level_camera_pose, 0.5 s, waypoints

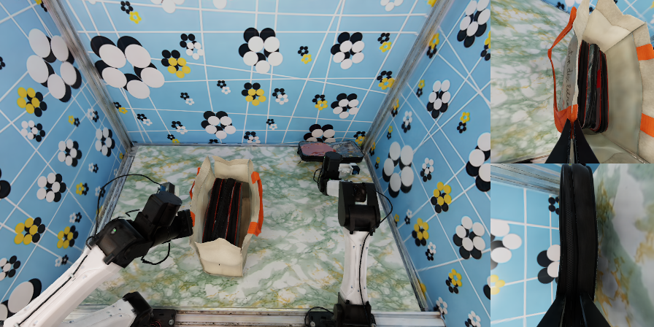R 387 864 730, 37 34 87, -1 93 -36, 15. L -169 672 331, 29 76 58, 93 -37 2, 3. Camera 914, 0 78 63, 100 1 0
R597716433537534587499593464015 L458668333529576558593463502003

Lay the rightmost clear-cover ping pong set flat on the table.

R600718431541536584499592461062 L458668333529576558593463502000
